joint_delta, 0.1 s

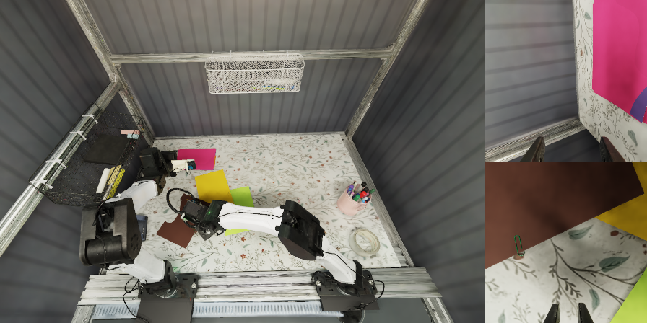R joints 69 133 108 -47 9 27, 200 177 45, 25 23 -94, 67 -74 0, 17. L joints 8 94 52 14 13 96, 474 334 164, 88 -10 -46, -45 5 -89, 46. Camera -79 23 821, 62 2 -79, -1 -100 -3

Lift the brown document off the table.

R513558626448513481499
